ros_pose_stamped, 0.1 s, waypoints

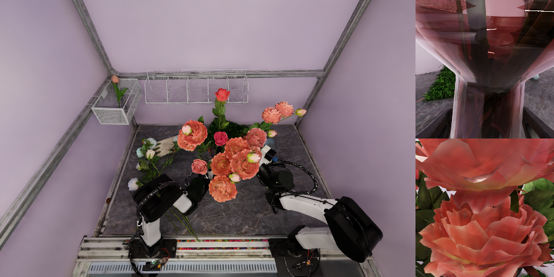R 301 -76 331, 63 62 47, 71 -70 -1, 2. L 336 24 122, 86 -50 -5, -51 -86 -1, 80. Camera -121 60 878, 65 0 -76, 0 -100 -1
right_pose: {position: {x: 0.3009, y: -0.0760, z: 0.3315}, orientation: {x: -0.478, y: -0.194, z: -0.789, w: 0.334}}
right_gripper: {position: 0.0023}
left_pose: {position: {x: 0.3355, y: 0.0236, z: 0.1221}, orientation: {x: 0.698, y: -0.195, z: 0.666, w: 0.176}}
left_gripper: {position: 0.0801}

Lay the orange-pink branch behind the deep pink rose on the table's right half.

right_pose: {position: {x: 0.2958, y: -0.0933, z: 0.3647}, orientation: {x: -0.482, y: -0.190, z: -0.793, w: 0.321}}
right_gripper: {position: 0.0000}
left_pose: {position: {x: 0.3352, y: 0.0229, z: 0.1239}, orientation: {x: 0.694, y: -0.191, z: 0.670, w: 0.183}}
left_gripper: {position: 0.0390}
